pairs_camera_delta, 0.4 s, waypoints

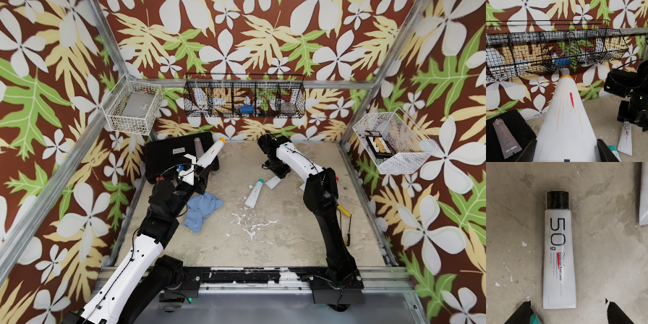R 177 52 978, 25 45 86, 63 59 -50, 60. L -140 12 688, 41 -71 57, 91 33 -24, 45. Camera 886, 1 -63 -78

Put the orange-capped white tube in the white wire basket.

R: position x=+1 y=-6 z=+8 rotation rx=+1.4 ry=+0.5 rz=-0.4 grip=+1 | L: position x=-99 y=-64 z=-47 rotation rx=-0.2 ry=-13.9 rz=-18.9 grip=-4
